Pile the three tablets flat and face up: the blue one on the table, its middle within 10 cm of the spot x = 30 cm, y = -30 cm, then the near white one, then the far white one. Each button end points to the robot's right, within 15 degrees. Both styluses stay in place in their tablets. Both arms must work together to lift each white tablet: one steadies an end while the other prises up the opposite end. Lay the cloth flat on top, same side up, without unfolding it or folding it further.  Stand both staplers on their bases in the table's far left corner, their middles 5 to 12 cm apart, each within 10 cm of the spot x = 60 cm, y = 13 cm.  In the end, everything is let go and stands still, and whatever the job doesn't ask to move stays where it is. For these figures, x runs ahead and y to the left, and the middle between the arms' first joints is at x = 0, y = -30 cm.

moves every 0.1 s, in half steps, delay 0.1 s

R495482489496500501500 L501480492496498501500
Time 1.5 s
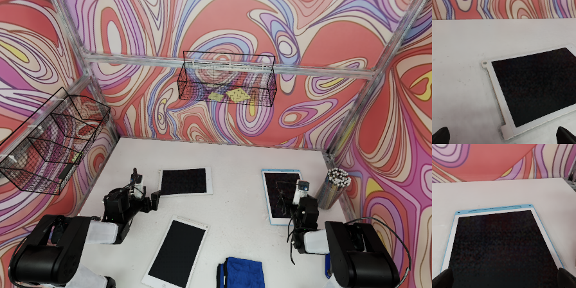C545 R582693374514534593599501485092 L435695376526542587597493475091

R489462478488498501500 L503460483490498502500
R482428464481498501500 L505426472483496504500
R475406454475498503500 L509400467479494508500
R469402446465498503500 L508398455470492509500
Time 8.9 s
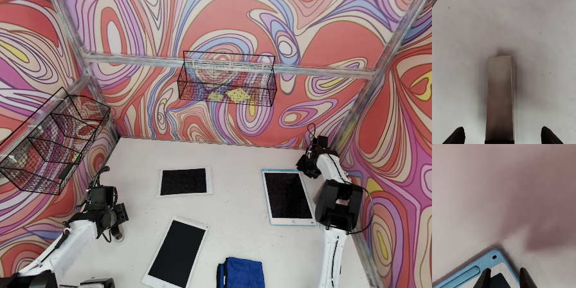C545 R606708414503590543579525443027 L405701347475586544588501547064

R497512502 L488560521
R497516495 L494542526510504500500
R497522495 L497530527511504502500
R491524494 L499512523511502502500
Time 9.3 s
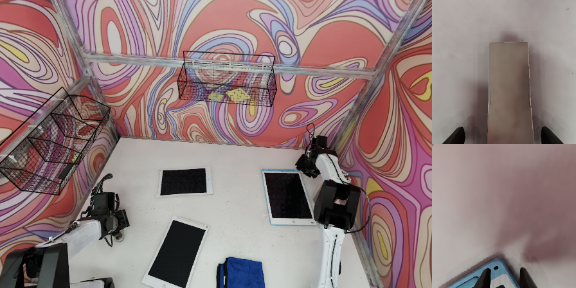C545 R607710414502590543579525443027 L403712347476588542589502546064

R485526496498498501500 L499500520510502500500
R477524494497496502500 L500502507503500500460
R467528491495494503500 L500504500500500500460
R461526486492490506500 L499506496498500501476
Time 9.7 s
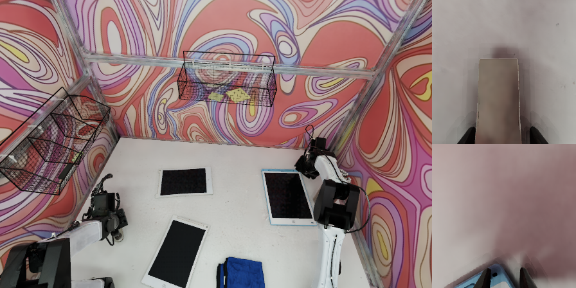C545 R606712415503589545579526444027 L403711350477585547589500545040

R455524478490488507500 L501508494497500500485
R449522472489484508500 L501476494496500501485
R443520467487484509500 L501444494496500501485
R430518463484478512500 L500428532
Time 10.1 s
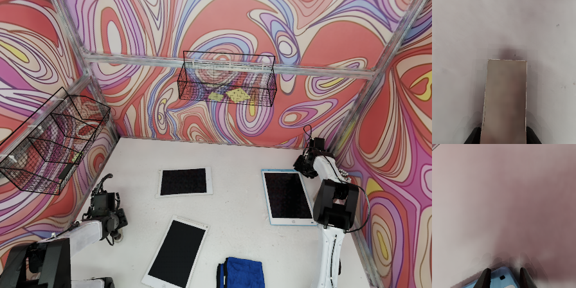C545 R605712417502588547582526448027 L403711349477586545589501545035

R419518462485474513500 L499416579
R414518458484470512500 L497430632508500501490
R413518453484468512500 L498456650508498501490
R410518448482462510500 L499476652507498503490
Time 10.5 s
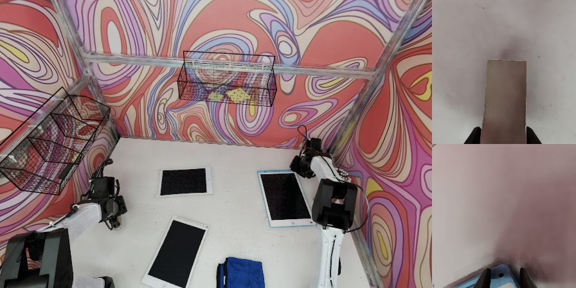C545 R598711416496588547587526458027 L403703364478588543590501544035

R405518445482456510500 L502476655508496501490
R396518436482450510500 L499468662512496504490
R387518430482444510500 L499464665512496504490
R383520421482440510500 L499466662511496505490
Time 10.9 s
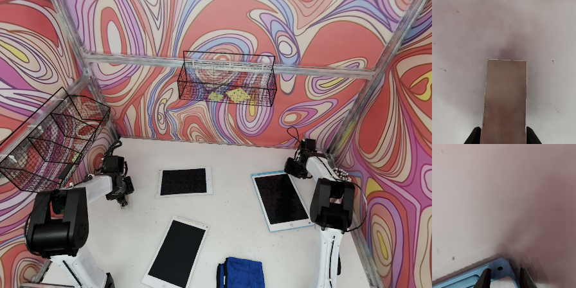C545 R589712414488588546593526473027 L403705384479588542590501543035

R384520418481438508500 L500470656510494503490
R388520410481438508500 L502478645508494504490
R392520405479438508500 L502486635505494504490
R397520399479438508500 L503508591505496504490
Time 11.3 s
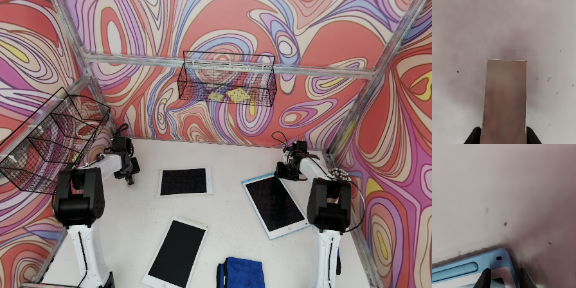C545 R574712407475588540597525504027 L402706412478587544590500544035

R399520398479438508500 L501526550502496503490
R405520393477440506500 L503528515
R406518390477440506500 L503518515505496504490
R418518394477446506500 L502508516507496503490
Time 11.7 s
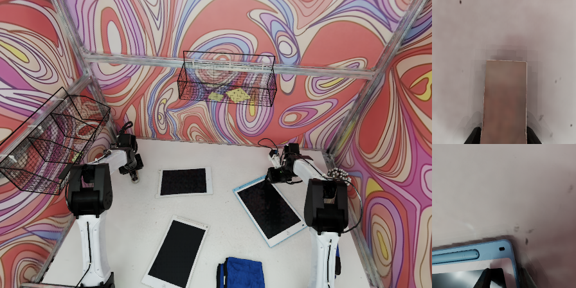C545 R562712400466588531592525532027 L402711417478588543590501544035

R427518397476452504500 L503506515507496503490
R451502420479466505500 L502506510505496504523
R470486440482480503500 L502508510504496502524
R498474462486492500500 L503508508502496503517
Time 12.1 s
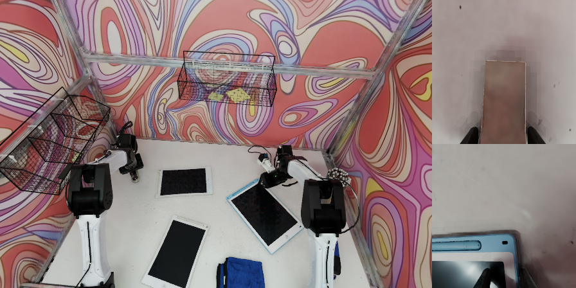C545 R555712395460589524584525548027 L402711418478586545590500544057

R518464480490500497500 L503506505
R517436486492502496500 L505480504
R511410492 L504456502
R509400491 L504428502
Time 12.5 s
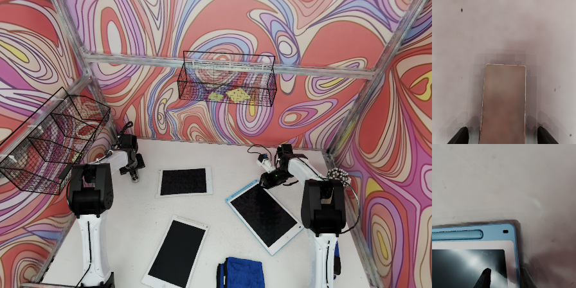C545 R556708393461590520584526548027 L403711418476586545589501545057

R506400488 L501402504
R506420484 L500400500
R505438482 L500404497
R506450484 L501422492
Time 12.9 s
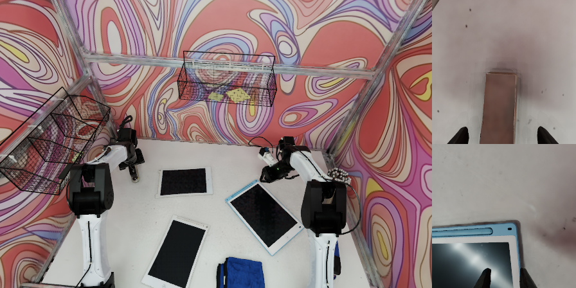C545 R556701394461590519584526547027 L403704420476587543589502545057

R506452488 L500432493
R506452491 L501438494
R505452494 L502438499507500500500
R504454499506502501500 L501436502510500500500
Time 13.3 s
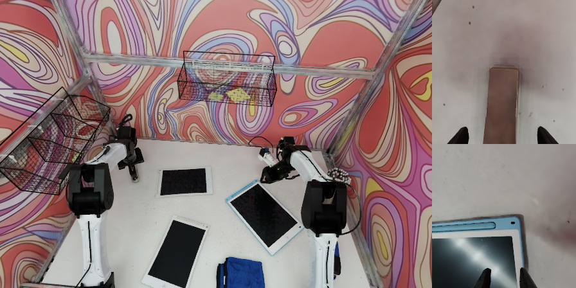C545 R556699392462591517584527547027 L403704418476588541589503545057

R503468500 L500436503510500500500
R501486502 L501440504510500500500
R500504497 L499458506507500500500
R499508498 L500484503
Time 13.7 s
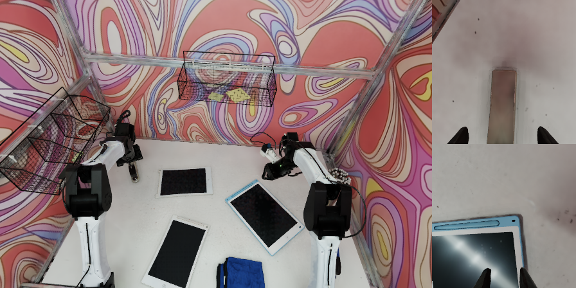C545 R556694392462590520585525547027 L403695419476586546589501546057

R499508498 L500508497
R500508500 L501516494
R498508501 L500516497
R498508501 L502514499
